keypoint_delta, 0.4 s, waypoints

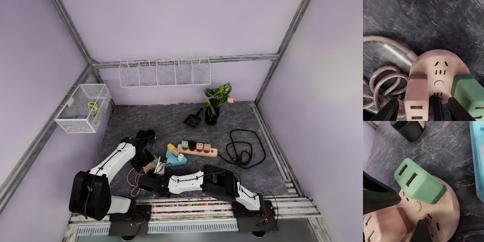R -187 834 312, -37 58 73, 82 57 -3, 0. L -227 799 325, 1 100 2, 73 -2 69, 58. Camera 876, -3 78 62, 100 3 0

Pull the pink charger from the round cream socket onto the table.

R505512502497505494506509494 L500520495502502498496498490
